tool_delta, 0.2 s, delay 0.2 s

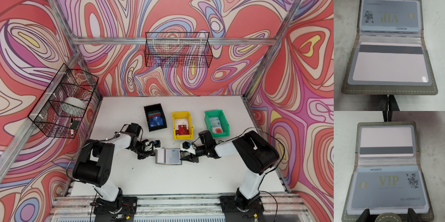R 88 862 378, -86 51 1, 2 2 100, 43. L -78 847 378, 63 78 0, 3 -3 -100, 0. Camera 878, 0 77 64, 100 0 0

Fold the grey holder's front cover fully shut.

R496499500500497502501 L550501503498537503501
